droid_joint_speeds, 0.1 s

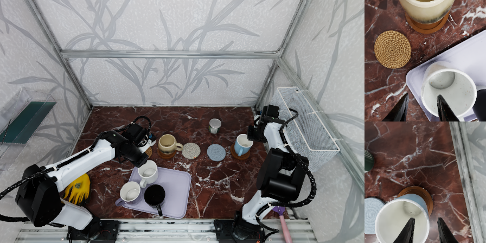R joints -18 98 77 -44 -3 -6, 390 -429 140, 41 -8 -91, -21 -98 -1, 32. L joints -34 86 66 -52 -1 7, 269 124 134, 25 -15 -96, -65 -76 -5, 39. Camera -124 -62 877, 64 0 -77, 0 -100 0

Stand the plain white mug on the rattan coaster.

[0.25, -0.33, -0.33, 0.00, -0.05, -0.14, 0.57, 0.00, 0.00, 0.00, 0.00, 0.00, 0.00, 0.57]
